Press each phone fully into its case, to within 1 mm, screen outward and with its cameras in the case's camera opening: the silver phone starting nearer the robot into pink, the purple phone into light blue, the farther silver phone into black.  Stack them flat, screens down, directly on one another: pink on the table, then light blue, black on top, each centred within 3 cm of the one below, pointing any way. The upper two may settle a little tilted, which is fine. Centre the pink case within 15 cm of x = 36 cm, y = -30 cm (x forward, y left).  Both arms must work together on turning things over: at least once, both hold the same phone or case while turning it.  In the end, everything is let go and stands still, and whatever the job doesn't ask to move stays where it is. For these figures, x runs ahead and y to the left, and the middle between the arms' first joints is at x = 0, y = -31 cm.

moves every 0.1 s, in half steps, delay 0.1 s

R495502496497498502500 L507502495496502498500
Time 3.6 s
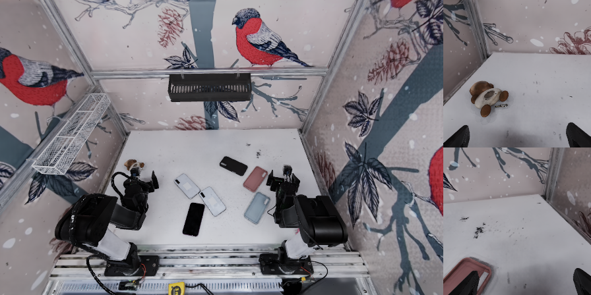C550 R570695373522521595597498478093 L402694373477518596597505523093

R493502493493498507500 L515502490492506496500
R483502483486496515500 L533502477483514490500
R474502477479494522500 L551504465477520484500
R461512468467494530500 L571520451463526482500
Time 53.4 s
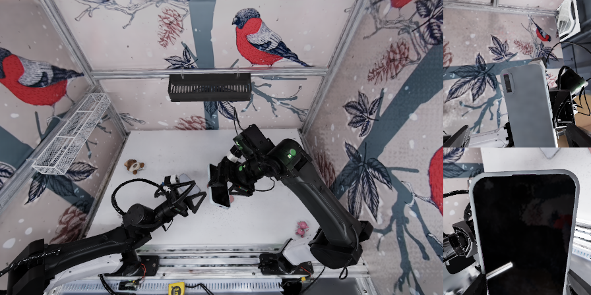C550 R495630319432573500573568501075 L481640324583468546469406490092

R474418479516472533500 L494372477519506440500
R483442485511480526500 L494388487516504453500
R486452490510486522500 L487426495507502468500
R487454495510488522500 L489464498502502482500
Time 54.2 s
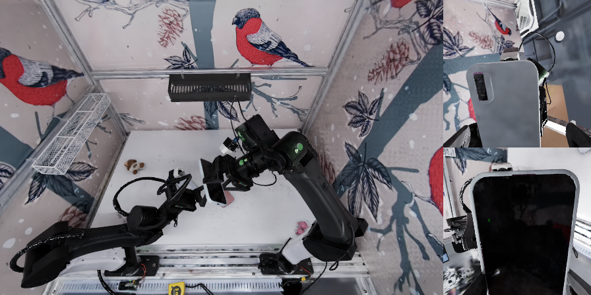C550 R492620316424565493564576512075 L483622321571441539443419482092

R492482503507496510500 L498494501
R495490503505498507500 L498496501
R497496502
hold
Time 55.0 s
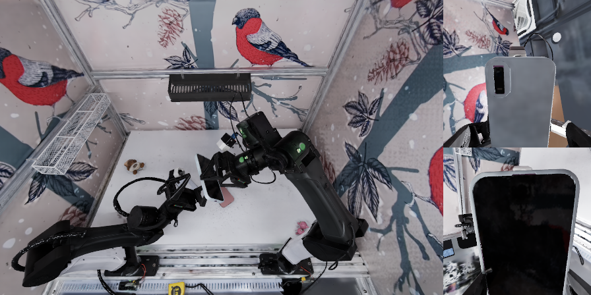C550 R490617317420560493558580517075 L483622321570440538441421484092

R505500497
R503500498
R503500498
hold
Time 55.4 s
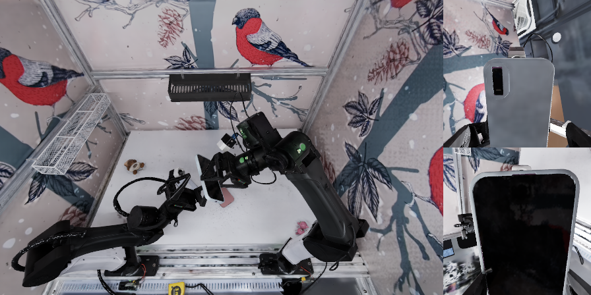C550 R490617317420560493558580517075 L483622321570440538441421484092

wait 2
R496506498
R491510497498502497500
R485516496
R481514496
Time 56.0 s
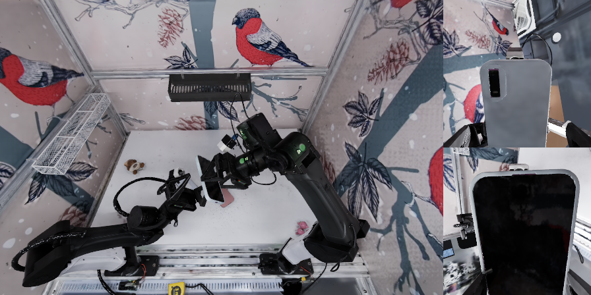C550 R490618316421560493559579515075 L483622321570440538441421484092

R480512499500504500500
R485504503
R486502505504504502500
R485504503
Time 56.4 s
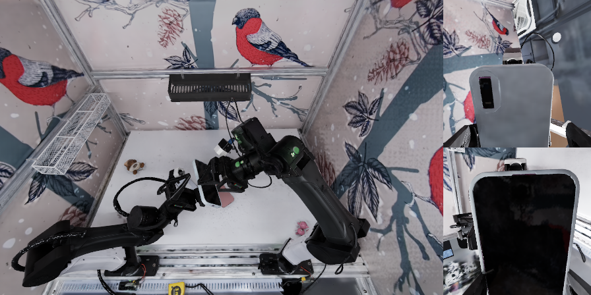C550 R488621315421561492560579514075 L483622321570440538441421484092

R484506501
R485504503
R486502505
R491498504
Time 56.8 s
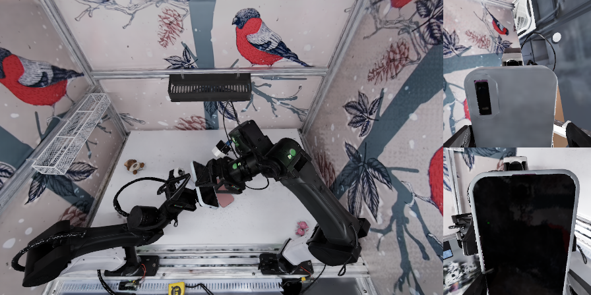C550 R486622315421561492560579514075 L483622321570440538441421484092

R492498503
R495496503
R495498503
R497498502
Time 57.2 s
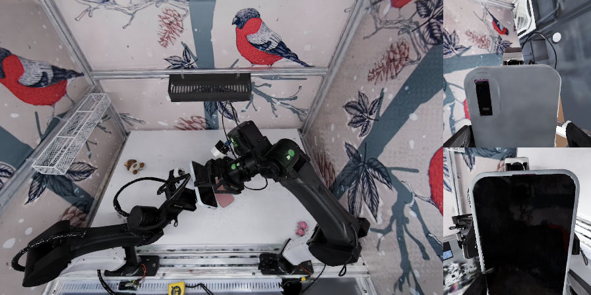C550 R485622315421561492559579514075 L483622321570440538441421484092

R497498502
R498498504
R498498504
hold
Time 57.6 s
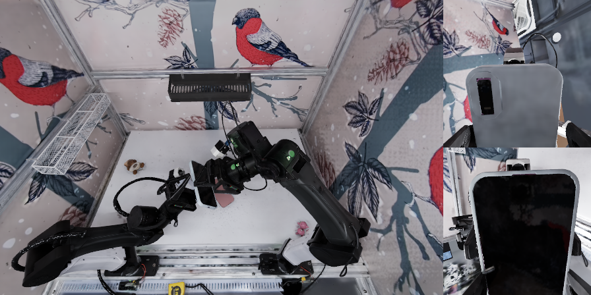C550 R485622315421561493559579515075 L483622321570440538441421484092

hold
hold
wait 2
L500500500500500500494
L500500500500500500494
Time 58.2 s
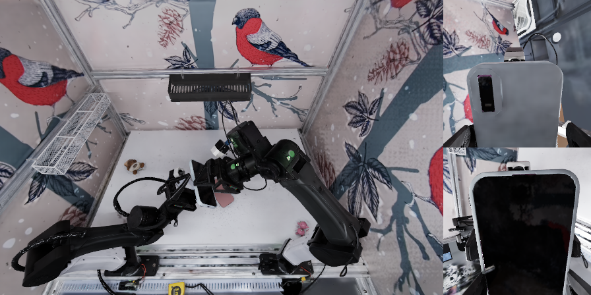C550 R485622315421561494559579515075 L483622321570440538441421484091

L500500500500500500488
L500500500500500500488
L500500500500500500488
L500500500500500500488
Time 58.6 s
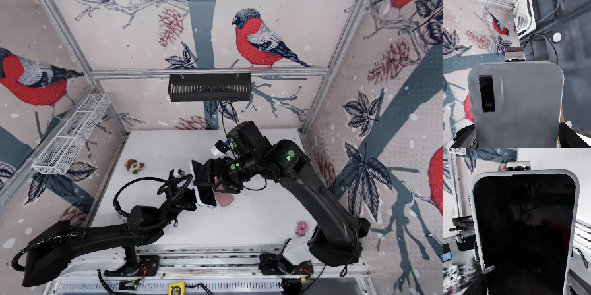C550 R485622315421560494559579515075 L483622321570440538441421484076

L499498498500500500488
L499498498500500500494
L499498498500500500494
L499498498500500500494
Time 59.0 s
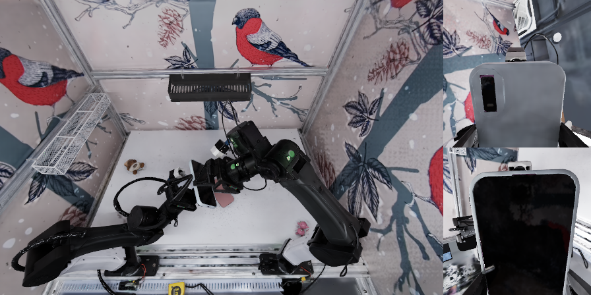C550 R485622315421560494559579515075 L483622321570440539441421484075

L499498498500500500504
R502500499497504507500 L500498500500502507500
R502500499499506516500 L500498500500504514500
R503500501498510528500 L504498499500510529500
R501498502497512538500 L507498500500514539500
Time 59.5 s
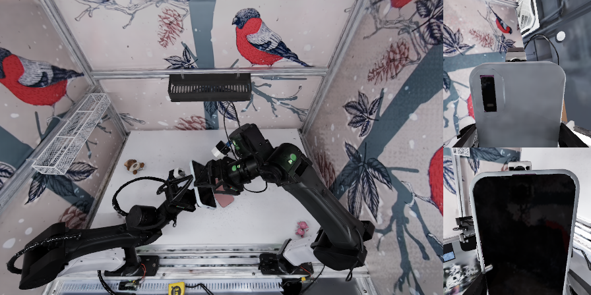C550 R485622314418557495556582514075 L483622321574444538445418485075

R501498502497514546500 L507498503497516546500
R499496503496514547500 L508498502497518548500
R499496503494514548500 L507498500497518548500
R498496504494514548500 L506500501495516549500
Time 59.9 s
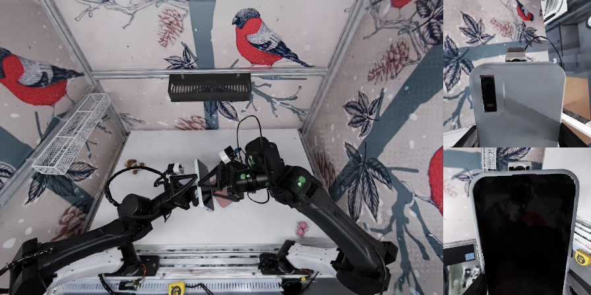C550 R486622314407535503535593511075 L484622321588463531465407488075

R495498503494514548500 L503502501495516549500
R495496506494514548500 L503502501495516549500
R496496508494516548500 L500502500497516548500
R496498508496516547500 L503504501497516548500
